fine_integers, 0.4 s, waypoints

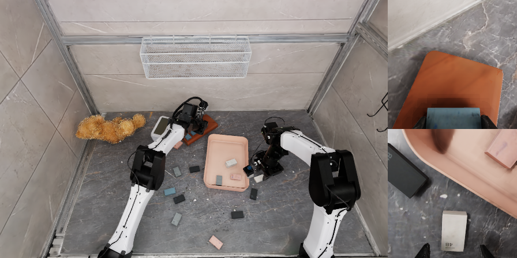R 347 -228 43, -7 14 -99, 92 40 -1, 43. L 627 15 47, 61 -43 -66, -58 -82 1, 43. Camera -122 55 885, 65 0 -76, -1 -100 -1
34700,-22848,4308,-16458,-25201,-1176,4267,62686,1497,4716,25323,-7980,11375,4350

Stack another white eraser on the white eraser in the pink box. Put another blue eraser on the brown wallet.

34430,-22898,1640,-17085,-24772,-1248,4350,62706,1489,4743,25321,-7980,11381,3014
